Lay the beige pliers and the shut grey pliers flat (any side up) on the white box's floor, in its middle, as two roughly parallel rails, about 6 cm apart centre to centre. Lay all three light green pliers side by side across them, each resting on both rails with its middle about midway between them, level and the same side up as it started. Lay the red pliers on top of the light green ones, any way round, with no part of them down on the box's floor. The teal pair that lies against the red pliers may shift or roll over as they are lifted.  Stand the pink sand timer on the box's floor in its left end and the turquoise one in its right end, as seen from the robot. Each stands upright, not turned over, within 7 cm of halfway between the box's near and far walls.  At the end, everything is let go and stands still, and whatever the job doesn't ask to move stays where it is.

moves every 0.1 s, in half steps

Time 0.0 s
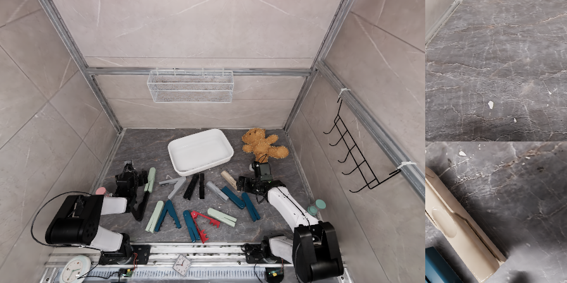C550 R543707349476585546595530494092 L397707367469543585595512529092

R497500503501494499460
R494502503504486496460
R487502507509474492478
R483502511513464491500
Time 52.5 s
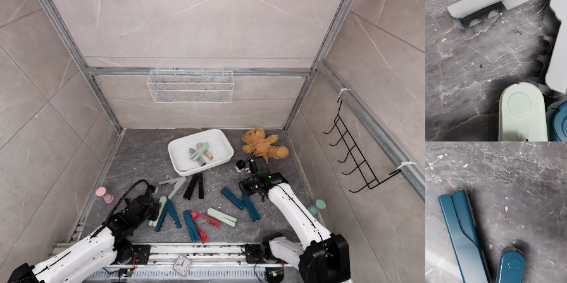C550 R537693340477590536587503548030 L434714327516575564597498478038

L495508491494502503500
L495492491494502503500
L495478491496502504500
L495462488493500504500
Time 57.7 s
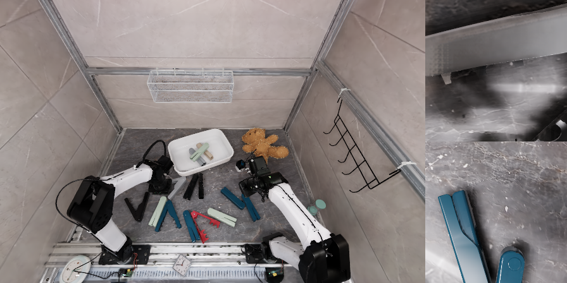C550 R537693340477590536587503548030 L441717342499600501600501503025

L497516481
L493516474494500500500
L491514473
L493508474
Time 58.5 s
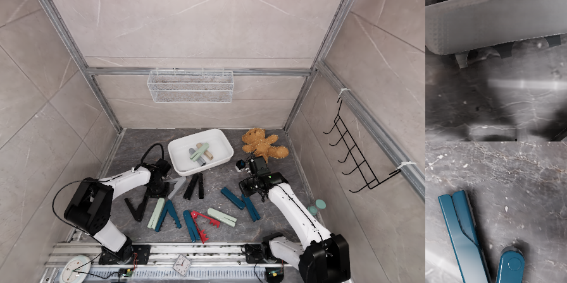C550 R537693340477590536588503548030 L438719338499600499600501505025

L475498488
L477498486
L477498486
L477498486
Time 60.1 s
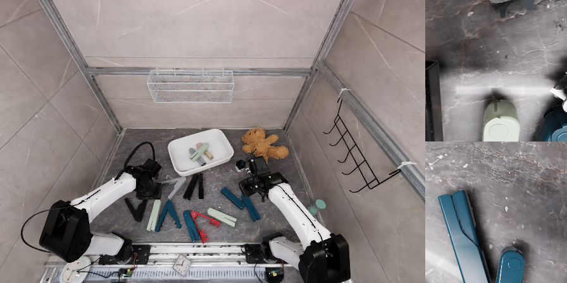C550 R537693340477590536588503548030 L433707331501599510600499502048

L501498439545498505500
L503494456551496502500
L501494480540492502500
L498494486537490502500
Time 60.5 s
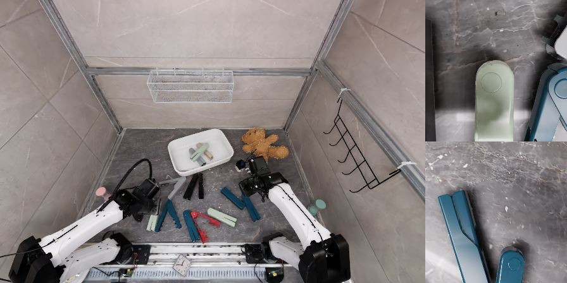C550 R537693340477590536588503548030 L434707321502595531600499498048

L498496489532490503500
L498498480532492503500
L495496488528490501500
L493496493524488502500
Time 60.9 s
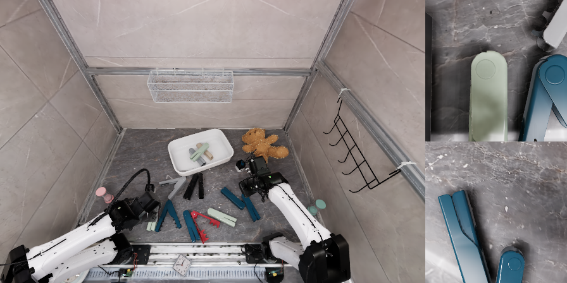C550 R537693340477590536588503548030 L435706317502591542600499497048

L492498494520488504500
L492498491520490504500
L488500490520490504500
L485500489518490505500
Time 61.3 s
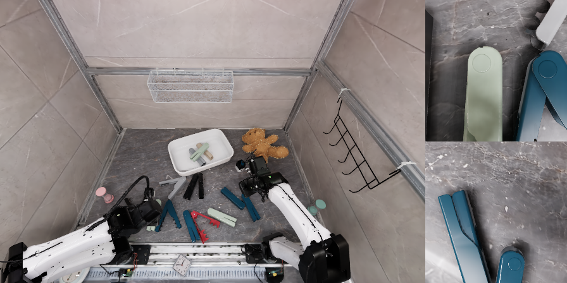C550 R537693340477590536588503548030 L436706314502586551600498498048

L485500489518490505500
L485500498513490505500
L483502502510492505500
L483500505507492505500
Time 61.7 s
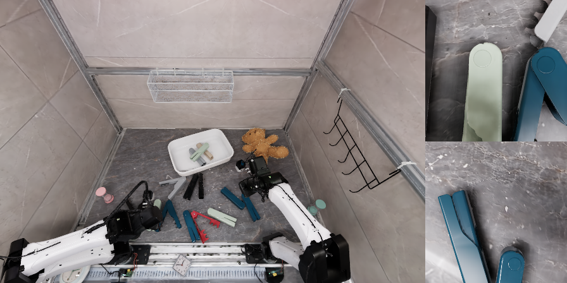C550 R537693340477590536588503548030 L436706313502583555600498499048

L486502505504494504500
L487502504504496504500
L490502504504496504500
L491502502504496504500
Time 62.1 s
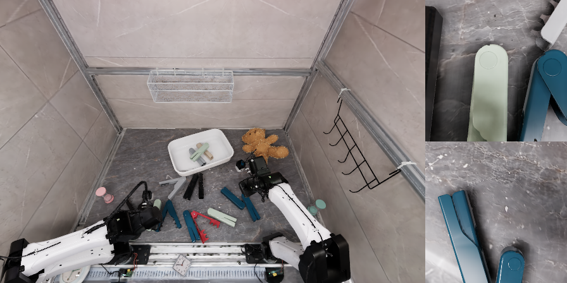C550 R537693340477590536588503548030 L435706313500583556600499501048

L493500501
hold
hold
hold
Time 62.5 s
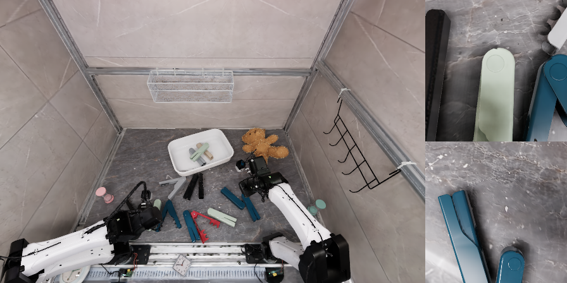C550 R537693340477590536588503548030 L434706314498582557600500503048

hold
hold
hold
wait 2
L498512513499506499500
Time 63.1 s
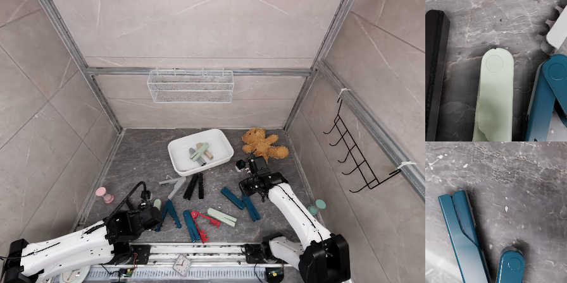C550 R537693340477590536588503548030 L434706314499582557600500502048

L495524527499512499500
L499534534499514499500
L514534536499518496500
L528518528502518493500
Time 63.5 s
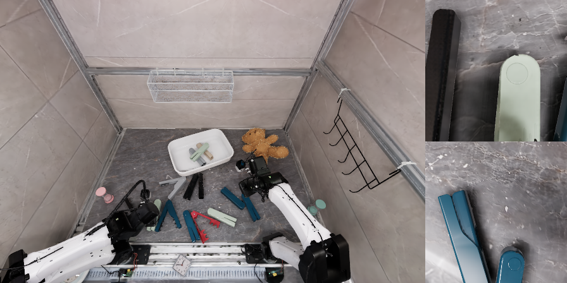C550 R537693340477590536588503548030 L430712317496583556600503502048

L529506520503514492500
L529494514503512492500
L524492511503508492500
L518494508500506492500
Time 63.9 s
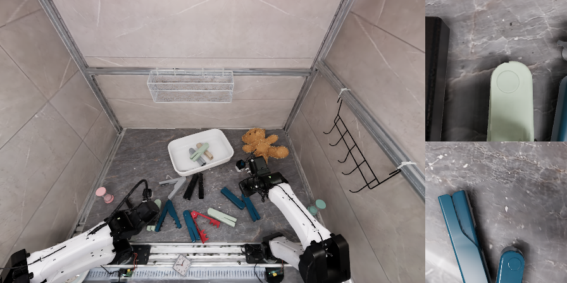C550 R537693340477590536588503548030 L432712318499582557600503498048

L517496506500506492500
L515496505500504494500
L510496505
L505506509
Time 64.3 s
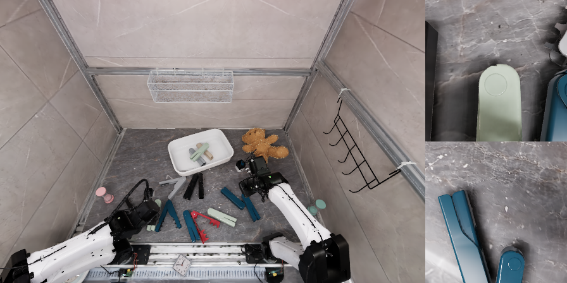C550 R537693340477590536588503548030 L433712319502582557600500496048

L504516516
L500526521
L500536521
L503532524
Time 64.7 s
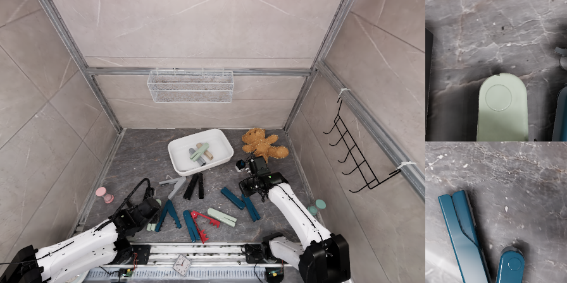C550 R537693340477590536588503548030 L433716321501583556600501497048

L507528526
L508514520504502496500
L508504512504502496500
L507496507504502496500
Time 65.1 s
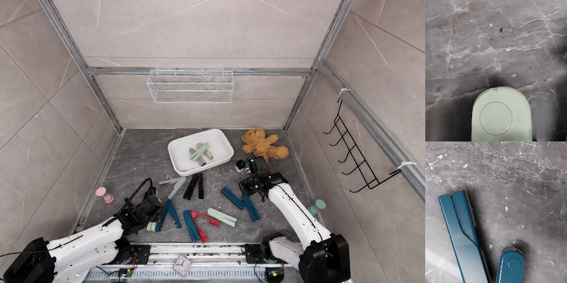C550 R537693340477590536588503548030 L433720324501583555600501496048

L504498504
hold
hold
L497502500500498500468
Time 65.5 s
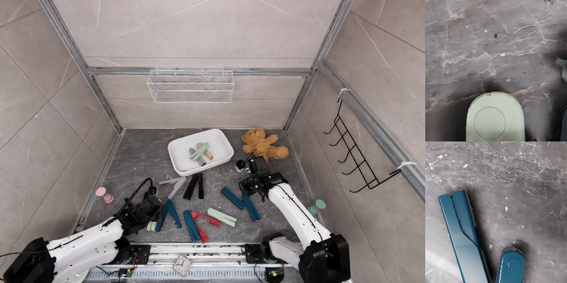C550 R537693340477590536588503548030 L434719324502583556600500496040

L496502498500498500468
L496502498500498500483
L496502498500500500486
L497502500500500500486
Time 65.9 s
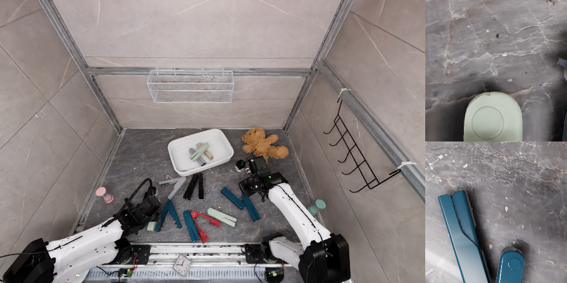C550 R537693340477590536588503548030 L434720324502582557600500496031

L499502499500500500486
L500480497
L500460497
L500428500
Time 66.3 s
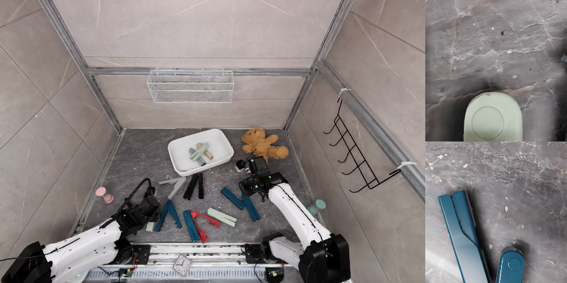C550 R537693340477590536588503548030 L433717324502583556600500496031

L504400504
L503388503
L497392494496500504490
L492432488493500507490
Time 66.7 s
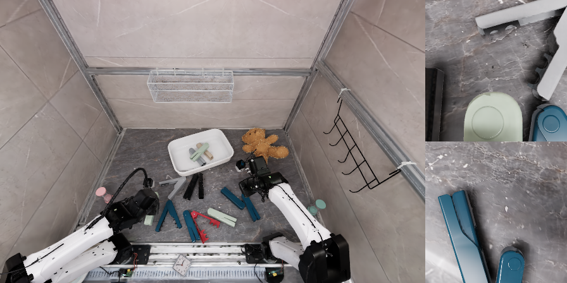C550 R537693340477590536588503548030 L435702326504581559600497496031

L489468485493500507490
L489494485493500507490
L493496490496500504490
L499490496
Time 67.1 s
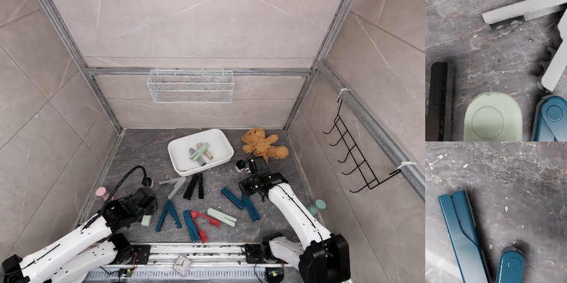C550 R537693340477590536588503548030 L433699324502583556600501496031

L501488499
L501488501
L503488503
L503490503
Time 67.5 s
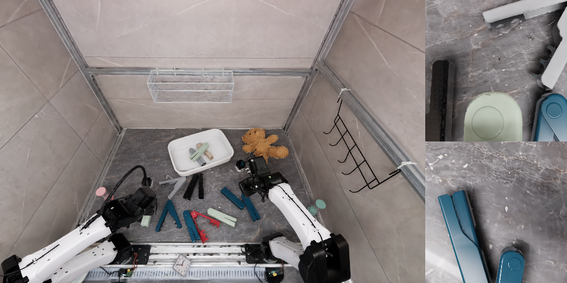C550 R537693340477590536588503548030 L433698324502583556600500496031

L503494503
L500496503
hold
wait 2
L515494519500504500490
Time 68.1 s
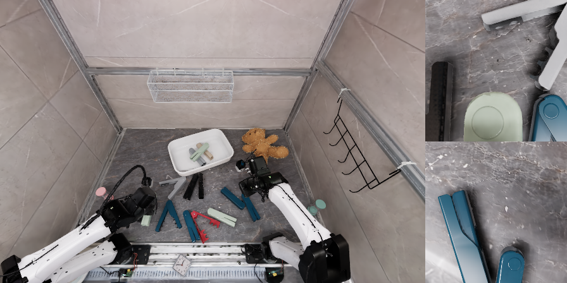C550 R537693340477590536588503548030 L434698324502583556600500496031

L530486535499508501490
L550482557499514501490
L564484569499518499490
L568486571499522496490
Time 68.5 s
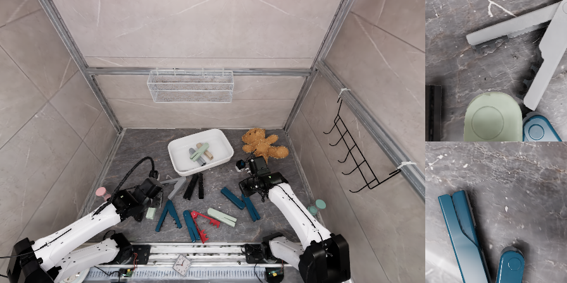C550 R537693340477590536588503548030 L439696332502585553600503492031

L571486571500524494490
L573486574502526493490
L573492574502526493490
L572498573500526494490
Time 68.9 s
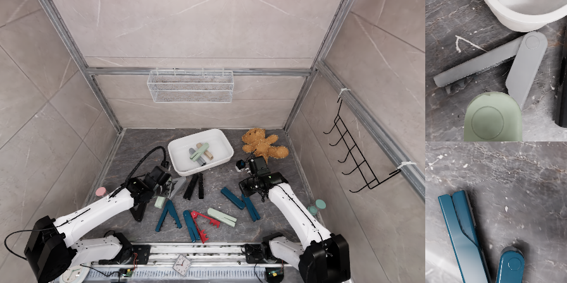C550 R537693340477590536588503548030 L449695342507585552598502482031

L573498574502526496490
L573498574502526496490
L573500574503526494490
L570502574502524493490
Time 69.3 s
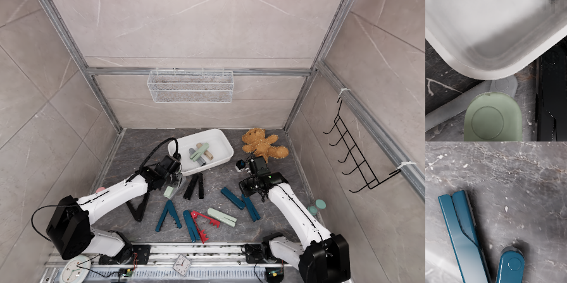C550 R537693340477590536588503548030 L458695352512586550596502473031

L569502572500524494490
L569504572500526494490
L571504571502526496490
L569506570502526496490
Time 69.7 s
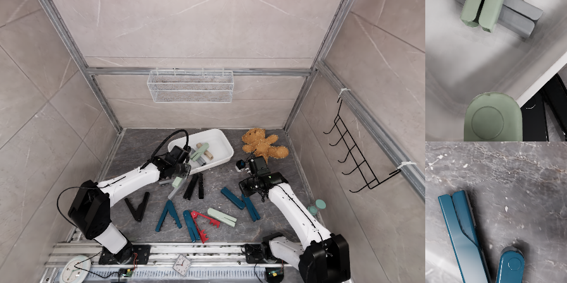C550 R537693340477590536588503548030 L469695365518585549593501462031

L569508570502526496490
L568508568500526494490
L565510568499526496490
L565512565499526496490
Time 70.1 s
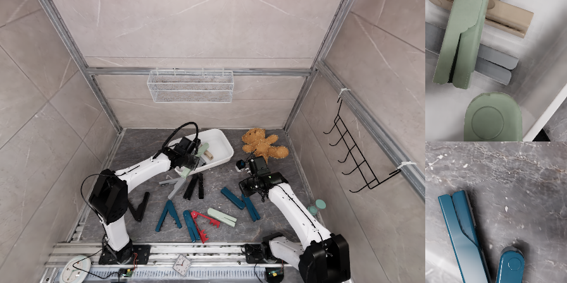C550 R537693340477590536588503548030 L480694377525584548588501453031

L564516564497526497490
L561520558496526498490
L560524556494526500490
L558528555496526501490
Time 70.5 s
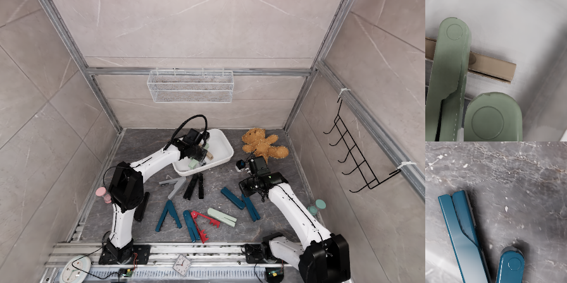C550 R537693340477590536588503548030 L490693389531583547583501445031

L557530553496526501490
L554544551494524500490
L552556550493524501490
L543562542493522501490
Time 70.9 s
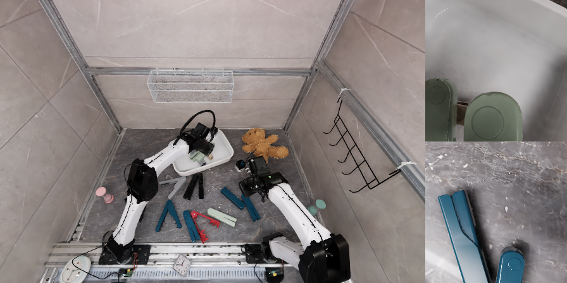C550 R537693340477590536588503548030 L499695399536581546578502437031

L526574522491518502490
L508582503491514502490
L493580493493510501490
L486584494494508500490
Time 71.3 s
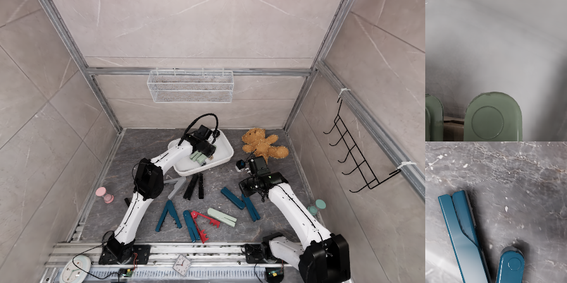C550 R537693340477590536588503548030 L501703401536583543575502434031

L489562497497506497490
L500520506502506493490
L507498510505504490490
L506498503502504493490
